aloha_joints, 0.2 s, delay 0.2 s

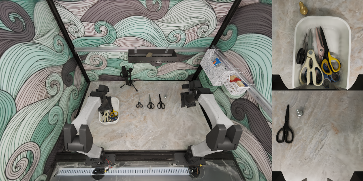R joints -2 88 80 -59 -1 -2, 317 -314 157, 40 0 -92, 0 -100 0, 41. L joints -5 88 74 -56 -5 -13, 306 285 127, 35 7 -94, 17 -99 -1, 47. Camera -124 62 878, 65 -1 -76, -1 -100 0
[-0.080, 1.540, 1.299, -0.982, -0.096, -0.233, 0.64, -0.034, 1.528, 1.399, -1.029, -0.017, -0.036, 0.55]

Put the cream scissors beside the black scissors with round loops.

[-0.036, 1.482, 1.276, -1.021, -0.082, -0.210, 0.64, -0.034, 1.528, 1.399, -1.029, -0.017, -0.036, 0.55]
